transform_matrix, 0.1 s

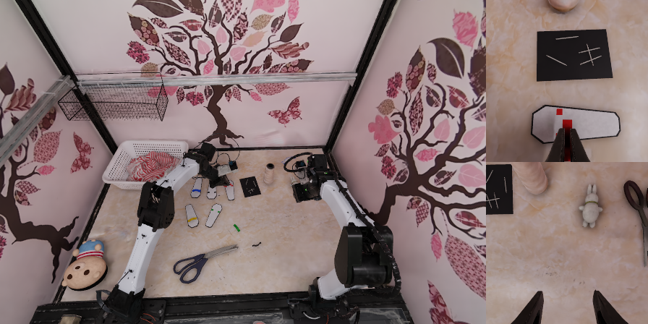R 356 -299 138, 41 8 -91, 19 -98 0, 52. L 490 3 45, 8 -59 -81, -99 -14 1, 8. Camera -128 -49 894, 66 -3 -75, -4 -100 0
right matrix: 0.893 0.190 0.409 0.356 0.171 -0.982 0.082 -0.299 0.417 -0.003 -0.909 0.138; gripper: 0.052
left matrix: 0.121 -0.990 0.077 0.490 -0.796 -0.143 -0.588 0.003 0.593 0.010 -0.805 0.045; gripper: 0.008

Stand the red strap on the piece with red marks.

left matrix: 0.113 -0.991 0.072 0.497 -0.786 -0.133 -0.603 0.005 0.608 0.012 -0.794 0.041; gripper: 0.004
